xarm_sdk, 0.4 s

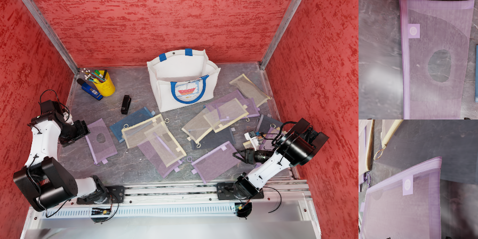R 164 -320 29, 27 81 -52, 32 -58 -75, 43. L 241 400 123, 21 0 -98, 47 -87 10, 75. Camera -115 -40 934, 47 -1 -88, -3 -100 -1
right.set_servo_cartesian([164.2, -319.7, 29.4, -124.6, -24.8, -2.3])
right.set_gripper_position(386)
left.set_servo_cartesian([241.3, 400.0, 123.3, 174.1, -10.5, 29.5])
left.set_gripper_position(675)

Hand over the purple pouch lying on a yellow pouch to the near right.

right.set_servo_cartesian([174.5, -338.3, 51.2, -128.1, -26.1, -3.2])
right.set_gripper_position(433)
left.set_servo_cartesian([241.8, 400.2, 123.4, 174.1, -10.6, 29.5])
left.set_gripper_position(682)
